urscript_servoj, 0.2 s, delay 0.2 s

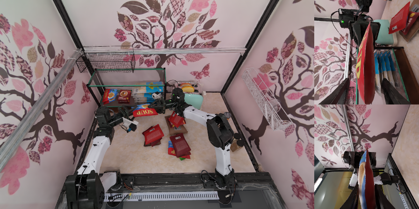R joints 32 120 89 30 -74 90, 352 100 276, -26 96 0, -1 0 -100, 29. L joints 4 65 43 10 56 97, 331 189 285, 60 -79 -12, -11 7 -99, 58. Camera -123 61 883, 64 0 -77, -2 -100 -1
servoj([0.5572, 2.0859, 1.5572, 0.5188, -1.2888, 1.5708]) # right
rq_move(175) # right
servoj([0.0738, 1.1363, 0.7519, 0.1706, 0.9731, 1.6990]) # left
rq_move(95) # left

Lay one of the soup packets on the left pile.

rq_move(185) # right
servoj([0.0255, 1.1403, 0.7387, 0.1981, 0.9342, 1.6844]) # left
